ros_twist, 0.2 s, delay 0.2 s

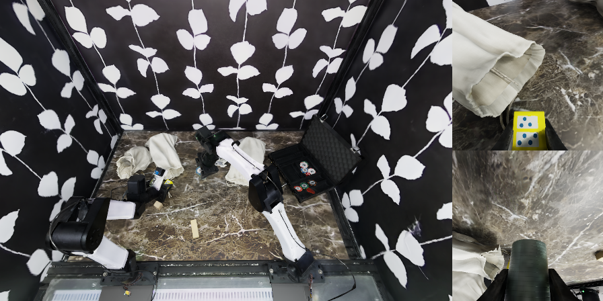R 377 60 112, 0 39 -92, -91 -39 -16, 39. L 353 222 45, 72 -42 -55, -50 -87 1, 28. Camera -120 -39 877, 63 -1 -77, -1 -100 1

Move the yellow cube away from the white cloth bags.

right_twist: {linear: {x: 0.018, y: -0.097, z: 0.023}, angular: {x: -0.24, y: -0.12, z: -0.02}}
right_gripper: {position: 0.032}
left_twist: {linear: {x: -0.023, y: -0.099, z: 0.015}, angular: {x: -0.01, y: 0.00, z: -0.20}}
left_gripper: {position: 0.022}
